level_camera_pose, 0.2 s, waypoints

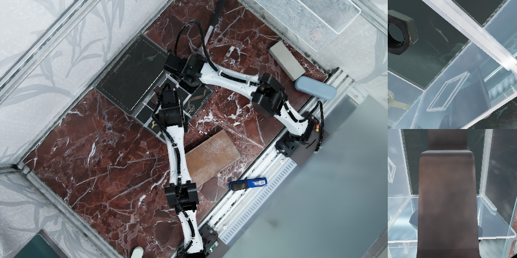R -9 1113 263, -3 100 6, 62 -2 78, 25. L -81 1123 87, -4 100 -5, 100 4 0, 2. Camera 1157, 0 100 7, 100 0 0
R498778316497600506562498578025 L480781272496600495600504500002

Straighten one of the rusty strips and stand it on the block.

R497775316496600506562498579024 L480778272495600496600505502000
